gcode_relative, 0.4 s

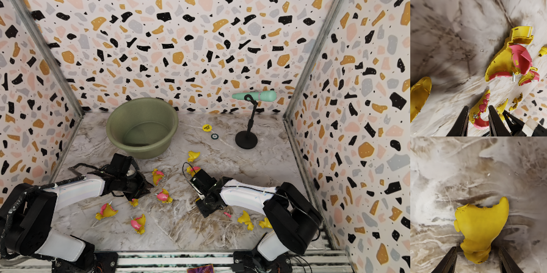R 195 -114 18, 18 13 -97, 58 -81 0, 49. L 265 126 41, 25 -55 -80, 61 -55 57, 22. Camera -161 -72 876, 65 -4 -76, -2 -100 3

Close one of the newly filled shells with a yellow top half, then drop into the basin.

T1 G91 G1 X0.0 Y0.0 Z0.0 A0.0 B0.0 C0.0 S49.5
T2 G91 G1 X0.4 Y0.1 Z-0.4 A-0.1 B0.2 C0.0 S22.6
